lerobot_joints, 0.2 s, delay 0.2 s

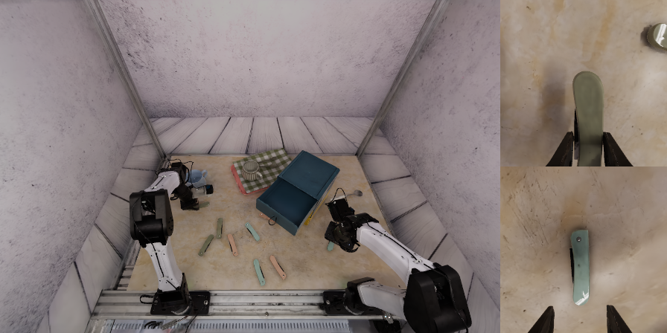R joints 13 68 38 -49 10 43, 213 -288 72, 22 -13 -97, -52 -85 0, 46. L joints 6 114 82 -57 15 79, 375 307 59, 5 -25 -97, -95 -30 2, 23. Camera -129 57 903, 66 0 -75, 0 -100 0
{"right_j1.pos": 13.0, "right_j2.pos": 68.2, "right_j3.pos": 38.4, "right_j4.pos": -49.1, "right_j5.pos": 10.1, "right_j6.pos": 42.6, "right_grip.pos": 49, "left_j1.pos": 6.4, "left_j2.pos": 113.7, "left_j3.pos": 82.0, "left_j4.pos": -57.0, "left_j5.pos": 15.3, "left_j6.pos": 79.0, "left_grip.pos": 24}

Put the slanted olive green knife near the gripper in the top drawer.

{"right_j1.pos": 12.9, "right_j2.pos": 68.2, "right_j3.pos": 38.4, "right_j4.pos": -49.1, "right_j5.pos": 10.1, "right_j6.pos": 42.6, "right_grip.pos": 48, "left_j1.pos": 5.7, "left_j2.pos": 109.9, "left_j3.pos": 85.0, "left_j4.pos": -62.2, "left_j5.pos": 14.9, "left_j6.pos": 78.4, "left_grip.pos": 0}
